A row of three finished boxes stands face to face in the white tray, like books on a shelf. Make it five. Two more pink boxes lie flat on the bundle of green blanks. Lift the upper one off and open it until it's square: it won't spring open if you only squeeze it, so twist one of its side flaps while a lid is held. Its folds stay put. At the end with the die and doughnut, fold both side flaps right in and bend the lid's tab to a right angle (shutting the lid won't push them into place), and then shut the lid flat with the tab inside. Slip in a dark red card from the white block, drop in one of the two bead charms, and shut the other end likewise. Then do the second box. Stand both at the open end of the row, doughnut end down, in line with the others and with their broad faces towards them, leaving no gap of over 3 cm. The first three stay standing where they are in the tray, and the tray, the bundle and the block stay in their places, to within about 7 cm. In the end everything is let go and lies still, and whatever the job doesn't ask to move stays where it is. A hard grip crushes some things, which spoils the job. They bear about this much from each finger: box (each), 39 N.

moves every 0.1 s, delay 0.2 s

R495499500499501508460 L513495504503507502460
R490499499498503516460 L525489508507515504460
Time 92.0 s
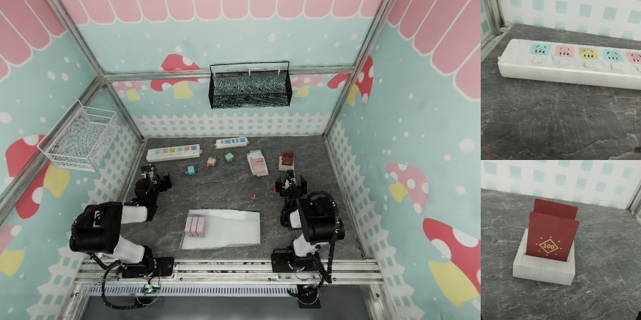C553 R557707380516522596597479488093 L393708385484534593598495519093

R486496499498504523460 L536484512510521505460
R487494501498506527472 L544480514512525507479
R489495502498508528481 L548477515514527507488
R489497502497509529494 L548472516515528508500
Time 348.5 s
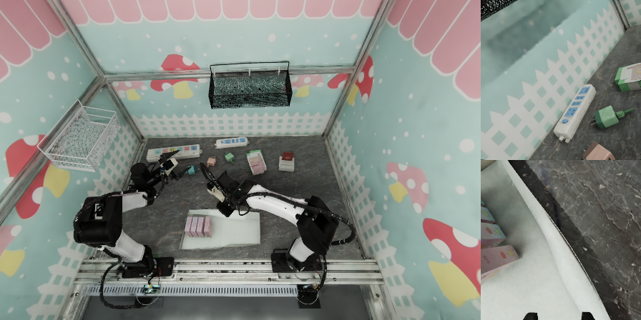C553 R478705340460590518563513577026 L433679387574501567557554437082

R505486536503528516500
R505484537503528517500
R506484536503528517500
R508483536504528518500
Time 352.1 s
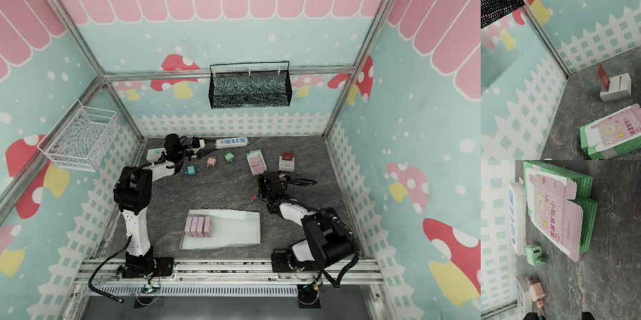C553 R520708379474552582517586451026 L469677406597500525521553418034

R506484512508505502500
R505484510508504501500
R504485510508504501500
R504485510507503501500
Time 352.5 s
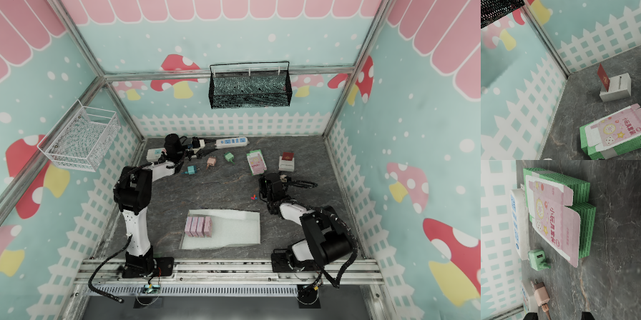C553 R521708379475550583513587452026 L469677406597500525521553418034

R504486509507503501500
R504487508506503500500
R502490506505502500500
R501493504503501500500
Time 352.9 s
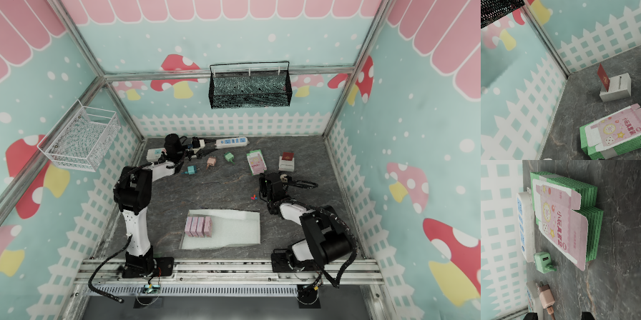C553 R522707381476547585512588454026 L469677406597500525521553418034

R500496502
R500498501
hold
hold
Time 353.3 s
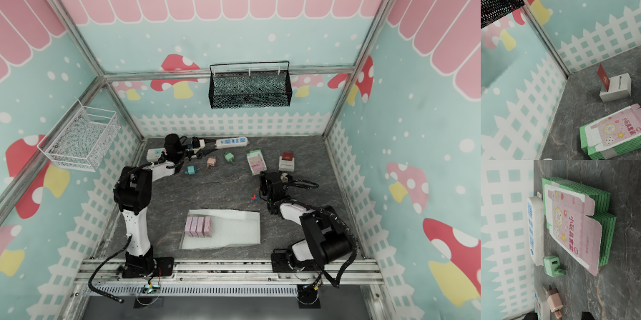C553 R522705382477544587511590457026 L469677406597500525521553418034

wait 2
R497512509496499499500
R495524517492499498500
R493527520490499499500
R491522519492499500500
R491516516494498501500
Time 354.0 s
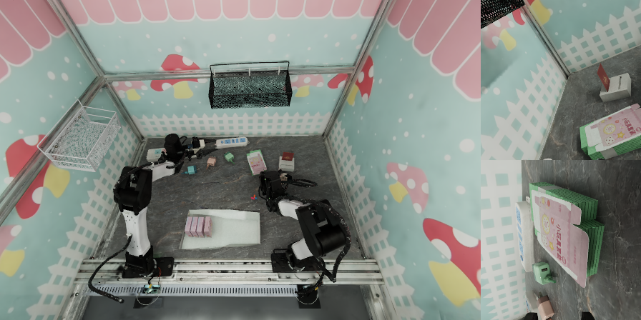C553 R522711385479550584512587452026 L469677406597500525521553418034

R492517514494498501500
R493516511494499501500
R493512509495499501500
R493509508497499502500
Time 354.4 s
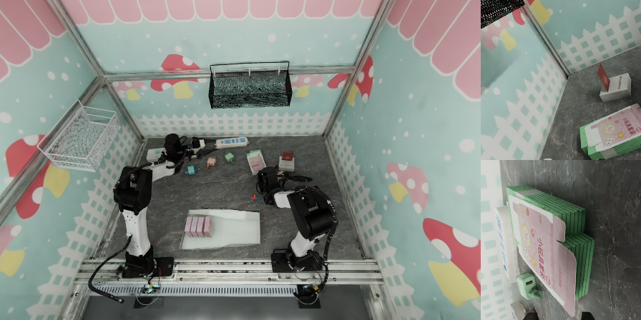C553 R521717390480555581514583447026 L469677406597500525521553418034

R494509506497499502500
R495508504497499502500
R495505506498499502500
R494503508
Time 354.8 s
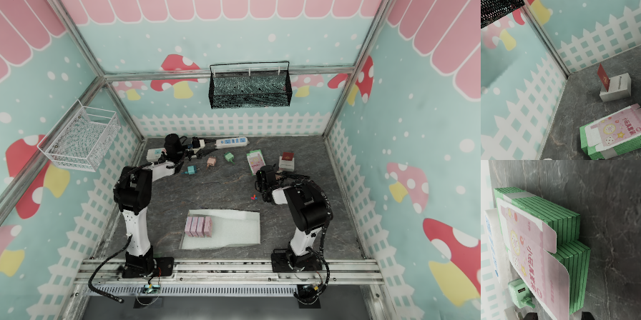C553 R520720393481558579515582444026 L469677406597500525521553418034

R494504508
R494504506
R495501504500499503500
R495499503500499503500
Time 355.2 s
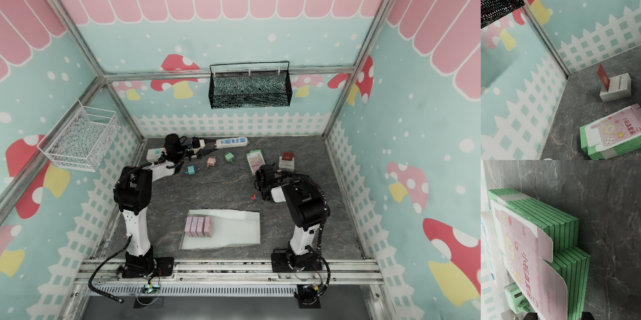C553 R520721394481558579515581444026 L469677406597500525521553418034

R495499502500499503500
R496499502
R496500501
R497500501
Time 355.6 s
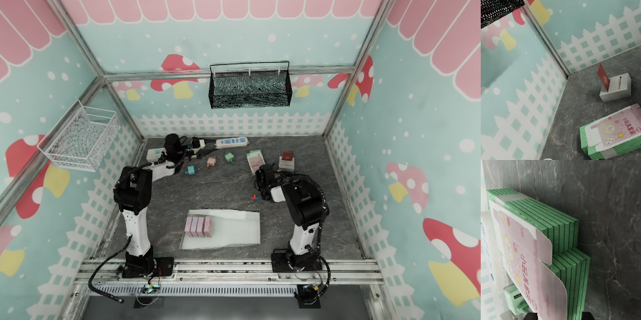C553 R520722395480558579514581444026 L469677406597500525521553418034

R498500501
hold
hold
hold
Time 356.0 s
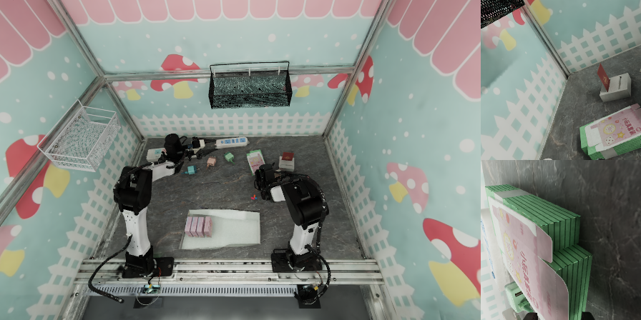C553 R519721395478558579513582444026 L469677406597500525521553418034

hold
hold
R500501499500500499479
R500501499500500499479
R500501499500500499491
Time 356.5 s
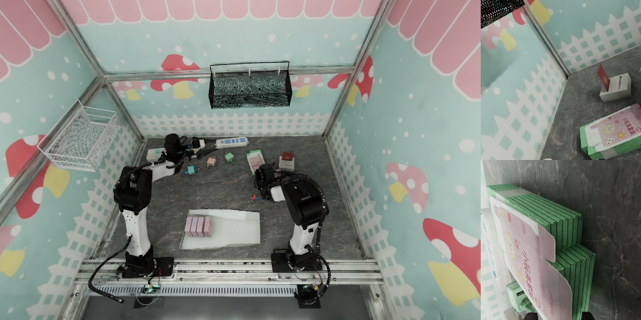C553 R519721395478558579513582444020 L469677406597500525521553418034

hold
hold
hold
hold
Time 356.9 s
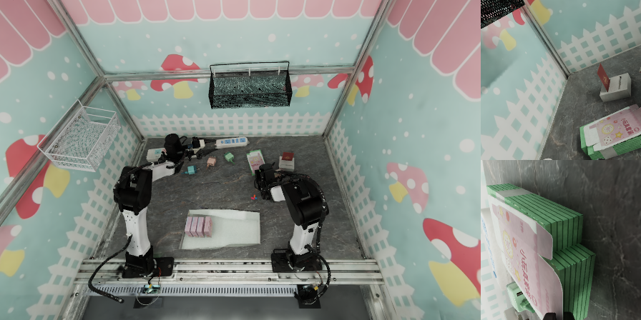C553 R519721396478558579513582444004 L469677406597500525521553418034

hold
hold
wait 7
R500481501497500500500
R500460502495500499500
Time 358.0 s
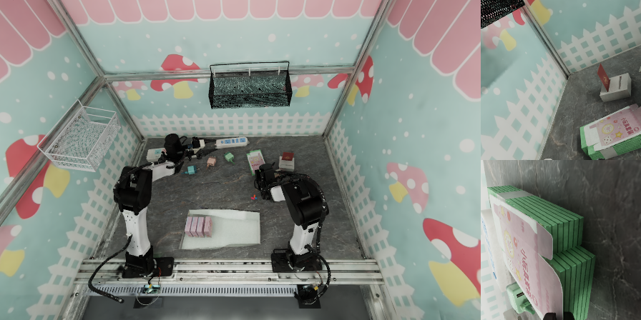C553 R519721396479558579513582444004 L469677406597500525521553418034

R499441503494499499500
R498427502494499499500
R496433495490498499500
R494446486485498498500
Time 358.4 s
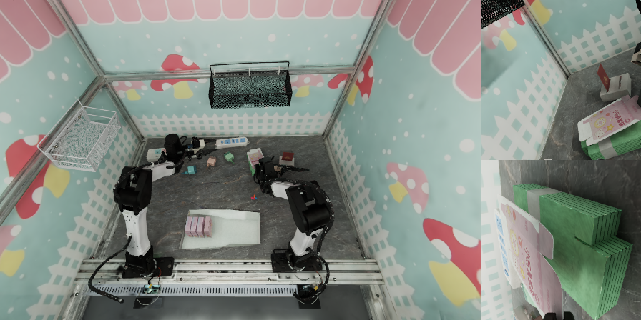C553 R518705399479558579513581443002 L469677406597500525521553418034

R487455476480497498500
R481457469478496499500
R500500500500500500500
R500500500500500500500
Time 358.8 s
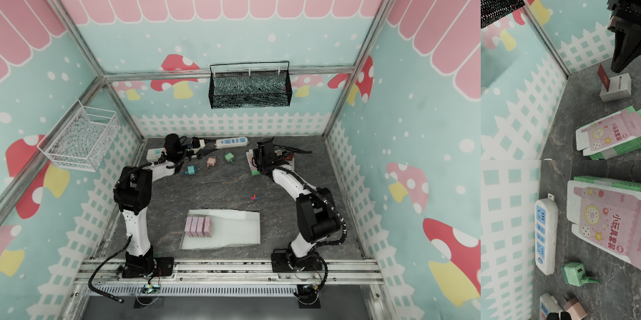C553 R515688400480564574515577438001 L469677406597500525521553418034

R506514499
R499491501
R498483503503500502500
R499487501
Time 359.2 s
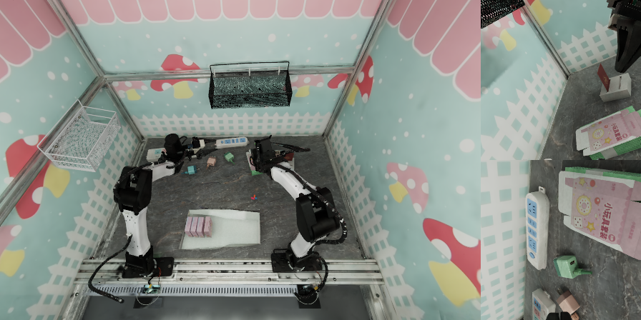C553 R514689399480567572517574435001 L469677406597500525521553418034

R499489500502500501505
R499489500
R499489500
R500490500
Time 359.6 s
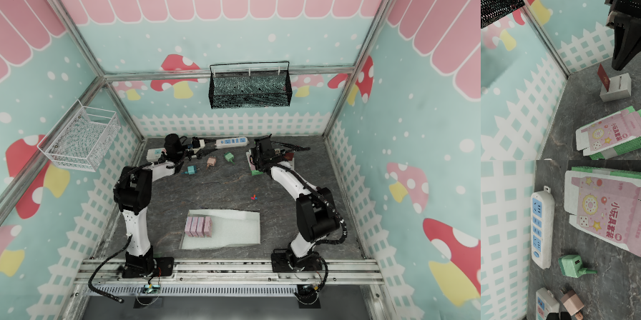C553 R514688400479566572516575436001 L469677406597500525521553418034

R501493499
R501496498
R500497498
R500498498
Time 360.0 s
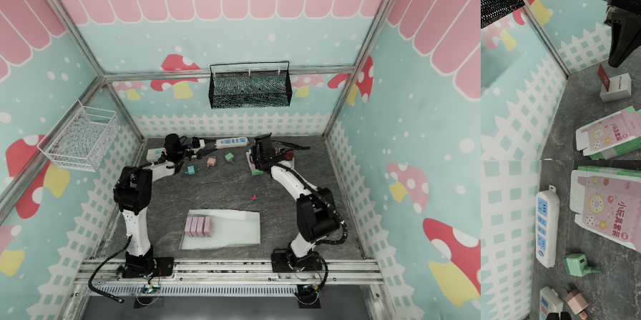C553 R514686400479565573516576437001 L469677406597500525521553418034

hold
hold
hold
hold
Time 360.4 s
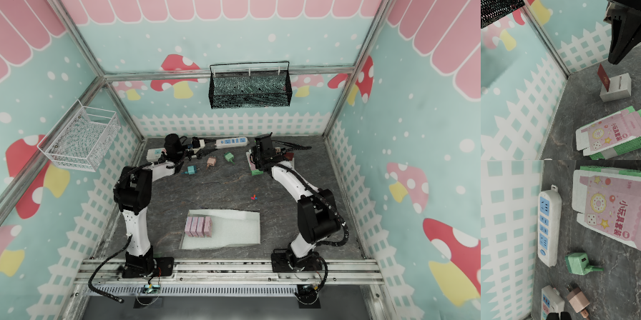C553 R514685400479565573516576437001 L469677406597500525521553418034

R501515506499501500496
R502529512
R501543517499502499500
R501545515498502499500
R503550515497502499500
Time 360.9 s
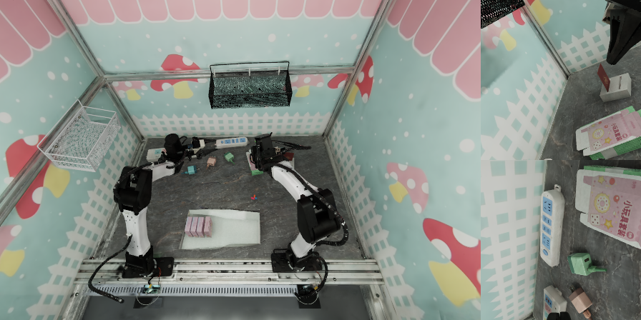C553 R513686401479564574515577438000 L469677406597500525521553418034

R504546518499503499500
R505549522500504500500
R504543516499503499500
R505542514
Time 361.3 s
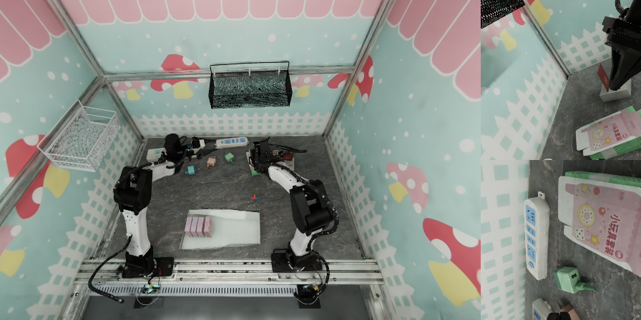C553 R513698405480566573516575436000 L469677406597500525521553418034

R505537513
R505538514500503500500
R505540510499503499500
R505535507
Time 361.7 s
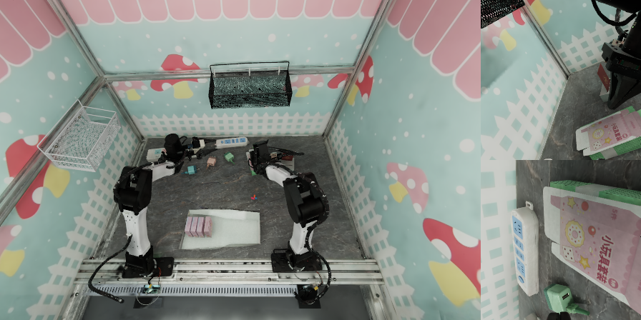C553 R514708410482566573515575436000 L469677406597500525521553418034

R505530505
R505528503
R505528501
R506528500498502499500
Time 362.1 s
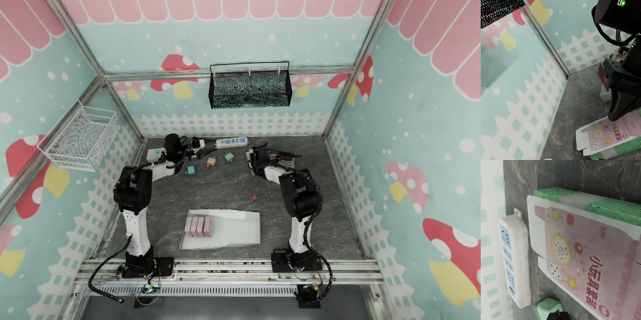C553 R514712412483565574514576436000 L469677406597500525521553418034

R506528499497502499500
R506528498497502499500
R506529498497501500500
R506527497497501500500
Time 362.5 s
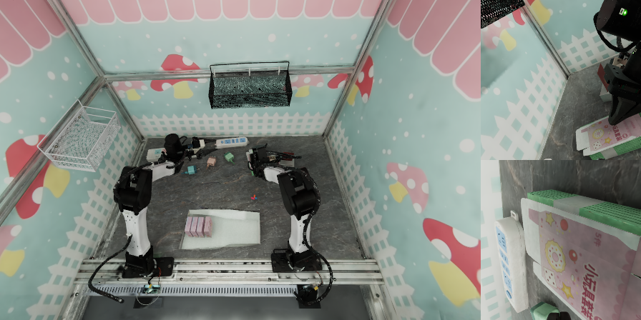C553 R514715413483565574514576437000 L469677406597500525521553418034

R505525497497501499500
R504521497497501500500
R504520497497501500500
R504521496497501499500
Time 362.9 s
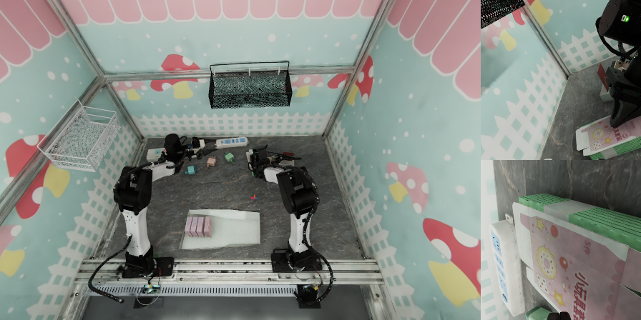C553 R514717413483565574514576437000 L469677406597499525521553418034

R504521496497501499500
R504519496497501499500
R503511498
R502505500
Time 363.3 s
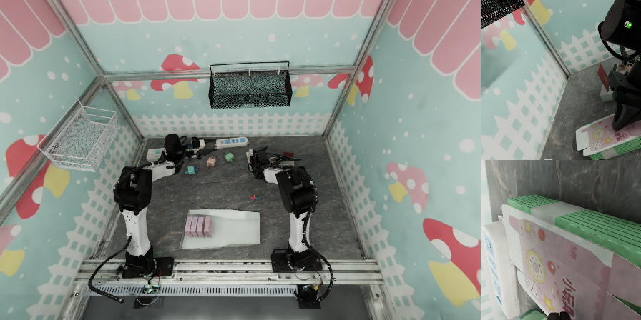C553 R514720412483566574514575436000 L469677406597500525521553418034

R502505499
R502505498
R502504498
R502505497
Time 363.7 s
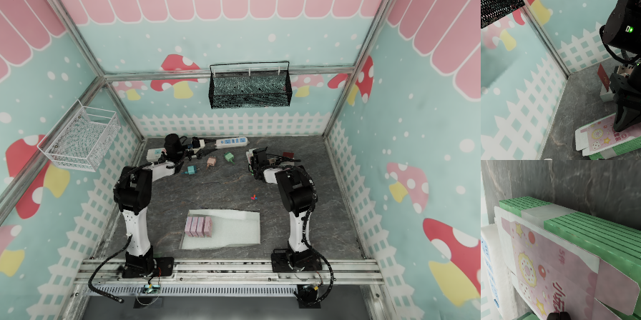C553 R515721413483565574513576436000 L469677406597499525521553418034

R502504497
R502504497
R502504498
R502504497
R502504497
R502504498
R502504498
R501504498
R502504498
R502504498
R502504494
R503504491
R504504487
R505504484
R505504482496500499500
R504504482496499499500
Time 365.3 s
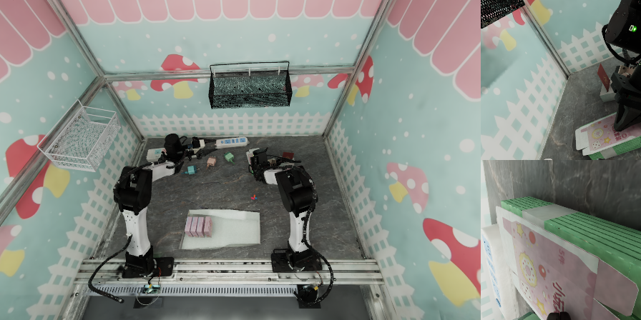C553 R515721412484564575513577438000 L469677406597499525521553418034

R503504484496499500500
R502504483496499500500
R502504483496499500500
R501504484496499500500
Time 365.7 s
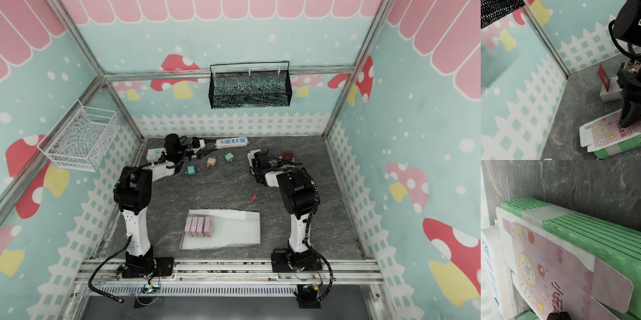C553 R517721409484564575513577438000 L469677406597499525521553418034

R500504486496498500500
R499503489496498500500
R498504490496498500500
R498504490496498500500
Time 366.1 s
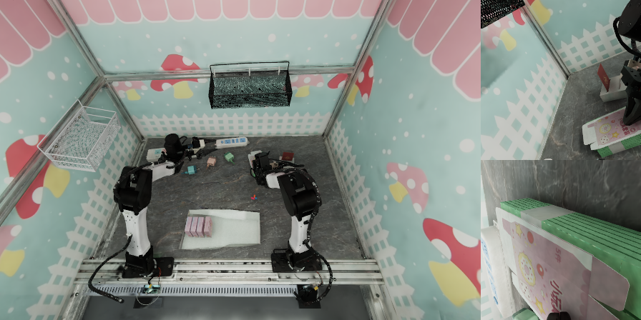C553 R517721407485564576512577437000 L469677406597499525521553418034

R498504490496498500500
R498503491496498500500
R498504493497498500500
R497503495
R497503497
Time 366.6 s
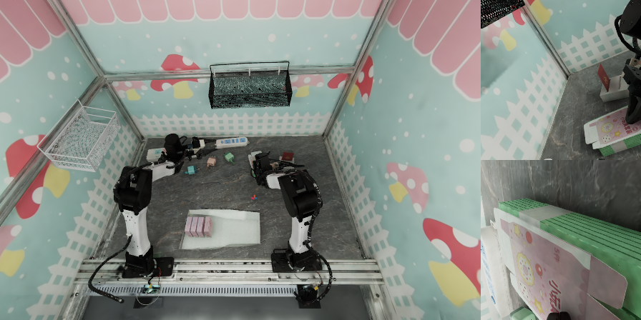C553 R518721406485565575513576436000 L469677406597499525521553418034

R496503497
R496503498
R498495493499498500526 L511509502495499502500
R499487488500498500526 L523519505490498505500
R500483485500498500519 L531525506487498506500
R501491478501499500500 L537533507484497508500
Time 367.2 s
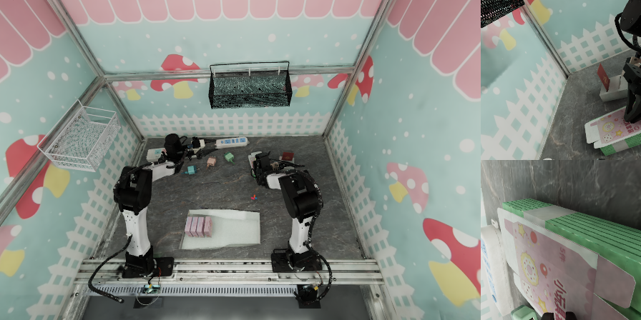C553 R518718405485565575512576436024 L470677406597501525521552417034

R501491477505499501500 L536539508481495509500
R502490478508499502500 L532539510481494510500
R500494484509499502500 L532539510481494510500
R499497490509500502500 L533539509482494510500
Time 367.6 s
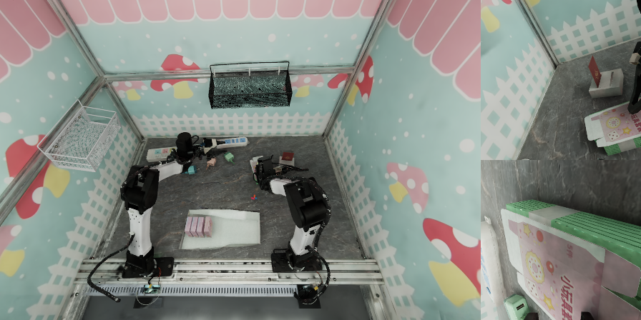C553 R521718396485567573513575435025 L481684408596509526520543412034

R498500494508500502500 L532538507482495510500
R497505499506500501500 L533539506481495510500
R496509503504500501500 L533538506481494510500
R496513504 L531536506481494509500
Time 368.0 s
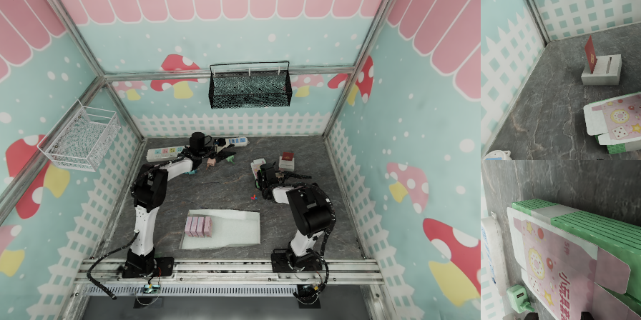C553 R522718391484561578512579440025 L491693411594522528520532407034

R496513504 L531538505480494510500
R497513501 L532539504480494510500
R497513499 L530538503480495510500
R497513498497500499500 L528538501481495509500
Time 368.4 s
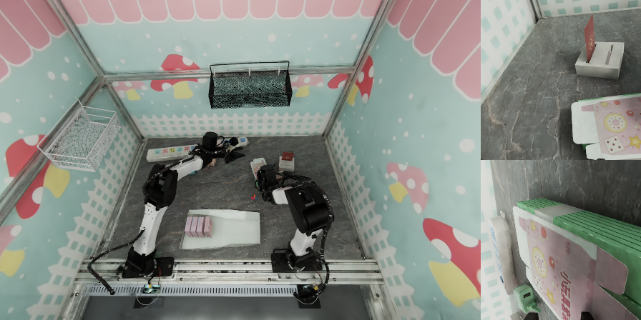C553 R521718393483557580510582444025 L502701414590533528522520404034

R497513498497500499500 L523536499482495509500
R498513498497500499500 L519533498484496508500
R497513498497499499500 L515528498486496507500
R497513498497500499500 L511522496489497505500
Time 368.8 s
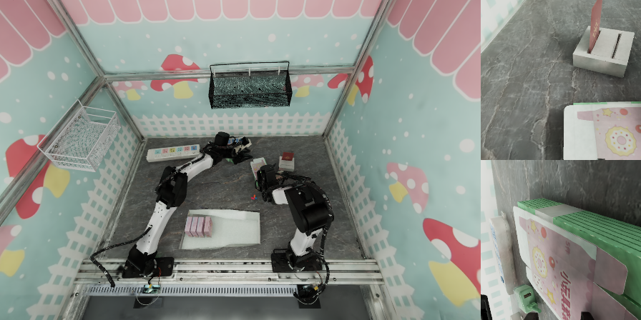C553 R521718393483557581510582444025 L511710416586543526524508403034

R498513498497500499500 L506520495492498504500
R497513498497499499500 L504519494494499503500
R497513498497499499500 L505518495495500502500
R497513498497499499500 L505515496496500501500
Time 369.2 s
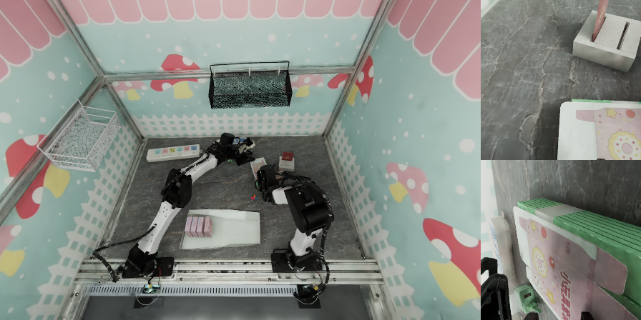C553 R521718393483557581510582444025 L514716416583549524527501404034

R497513498497499499500 L505513496
R497513498497500499500 L505512495
R497513498497499499500 L505512496
R498513498497499499500 L505512496
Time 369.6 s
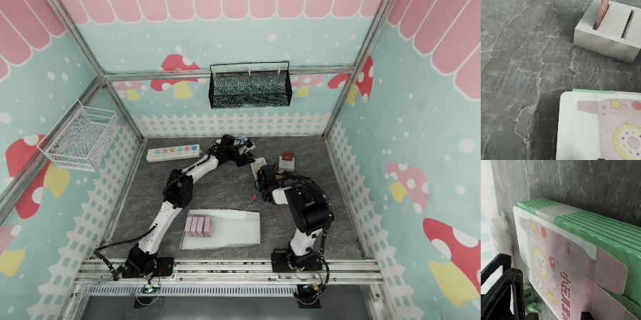C553 R521718393483557581510582444025 L514719416583551524528499404034

R497513498497499499500 L505512496
R497513498497499499500 L505509496
R497513498497499499500 L505506496
R497513498497499499500 L505505496
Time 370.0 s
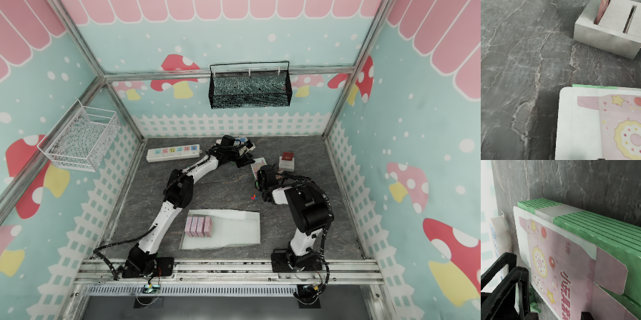C553 R521718393483557581510582444025 L514720416583551523528499404034

R497513498497499499500 L505505496
R497513498497499499500 L505506496
R497513498497499499500 L503507497
R497513498497499499500 L501507498
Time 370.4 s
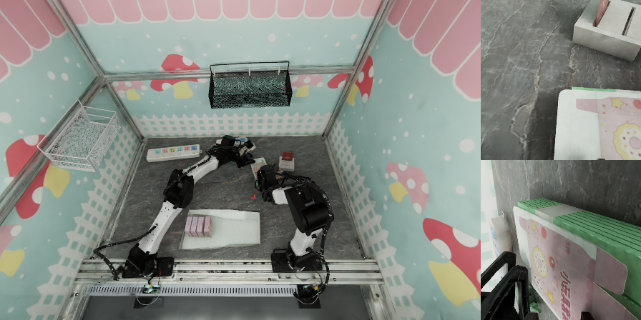C553 R521718393483557581510582444025 L515720416583550523527499404034

R497513498497499499500 L499505499
R497513498497499499500 L498504499
R497513498497499499500 L498504499
R497513498497499499500 L498503499
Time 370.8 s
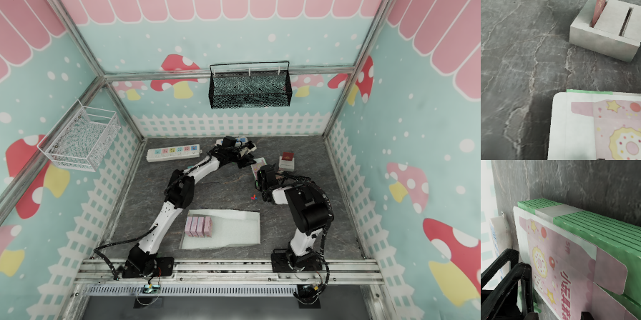C553 R521718393483557581510582444025 L516721415583550523527499404034

R497513498497499499500 L498504499
R498513498497499499500 L498503499
R497513498497499499500 L498503499
R497513498497499499500 L498503499
R497513498497499499500 L498503499
R497513498497499499500 L498503499
R497513498497499499500 L498503499
R498513498497499499500 L498503499
R497513498497499499500 L498503499
R497513498497499499500 L499503499
R497513498497499499500 L498503499
R497513498497499499500 L499503499
R497513498497499499500 L499503499
R498512498497499499500 L499491499
R498510498497499499500 L499478499
R499509498497499499500 L499479499
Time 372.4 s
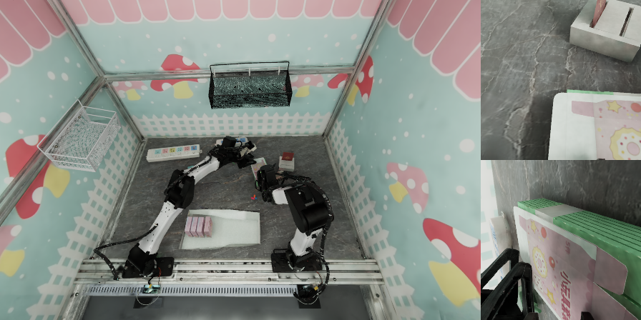C553 R521718393483557581510582444025 L515721415583550523527499404034

R499508498497499499500 L501480500
R499506498497499499500 L502480501503501498500
R499504498497499499500 L503480501504501498500
R497504505497499499500 L503480502504501497500
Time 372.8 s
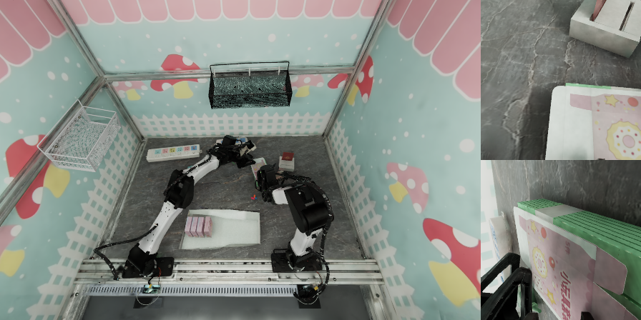C553 R521718393483557581510582444025 L514721415581554522528496404034

R495504511497499499500 L504480502504501497500
R494504517 L504480502504501497500
R493505521 L504480502504501497500
R492505523 L505481500504502497500
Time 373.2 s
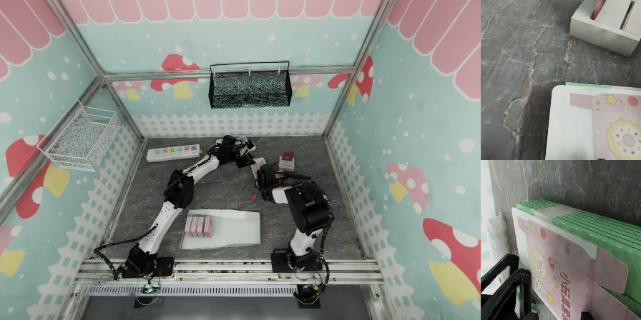C553 R521718393484559579511581442025 L514721415581554522529496404034

R493505521 L506482499504502497500
R494505518 L506482500505502497500
R495505513 L506482500505502497500
R496505512 L505483502504501497500
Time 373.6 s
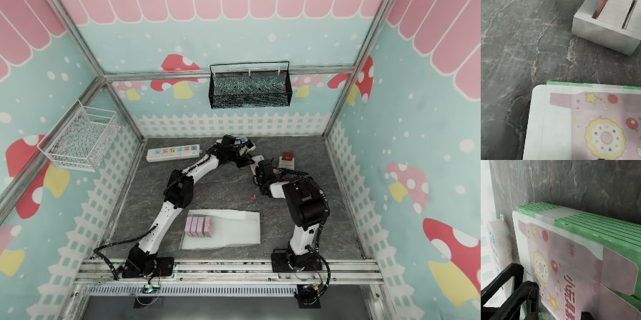C553 R520718399484559579511581442025 L514720415581555522529495404034

R496505512 L503485503504500497500
R495505514 L501490504503500498500
R495505515 L501494504503500498500
R495505512 L500499503
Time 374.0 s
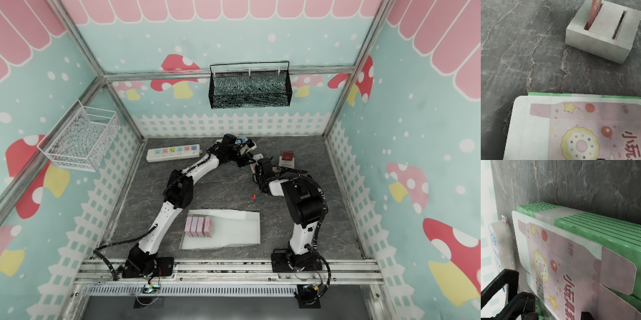C553 R519718401484559579511580442025 L515716414582552522527497404034

R496505509 L500501502
R497505507 L499503501
R497505507 L499503501
R497505507 L498504501
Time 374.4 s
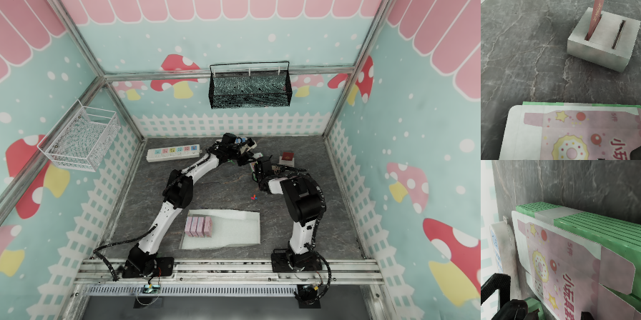C553 R519718403484559579511580442025 L515715415583551523527499404034

R497506507 L498505500
R497505507 L498504500
R497505507 L498504500
R497505507 L498505500
R497505507 L498505500
R497505507 L499504500
R497505506 L499504500
R497505507 L499504499
R497505507 L499504500
R497505507 L500503499
R497505507
R497505507
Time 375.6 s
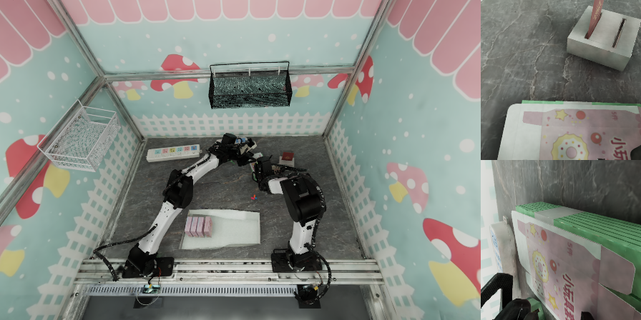C553 R519718403484559579511580442025 L515716415583551522527499404034

R497499506
R498493505
R499487504 L500505500
R499482503 L500509500
R499481503 L500509500
R498477506504499501500 L500511500
